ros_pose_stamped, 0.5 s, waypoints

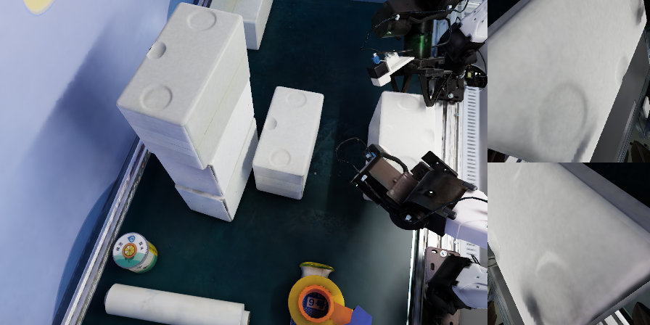R 117 -100 149, -21 67 -71, 46 -57 -68, 97. L 103 108 158, -24 -70 -67, -49 -51 71, 96. Camera 304 477 896, 19 -40 -90, -96 -25 -10
right_pose: {position: {x: 0.1175, y: -0.1000, z: 0.1491}, orientation: {x: -0.886, y: -0.263, z: 0.006, w: 0.382}}
right_gripper: {position: 0.0968}
left_pose: {position: {x: 0.1025, y: 0.1085, z: 0.1582}, orientation: {x: 0.870, y: -0.282, z: -0.005, w: 0.405}}
left_gripper: {position: 0.0961}

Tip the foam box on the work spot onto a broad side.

right_pose: {position: {x: 0.0793, y: -0.1120, z: 0.1331}, orientation: {x: -0.854, y: -0.323, z: 0.027, w: 0.408}}
right_gripper: {position: 0.0964}
left_pose: {position: {x: 0.0684, y: 0.1202, z: 0.1342}, orientation: {x: 0.846, y: -0.339, z: -0.034, w: 0.410}}
left_gripper: {position: 0.0959}
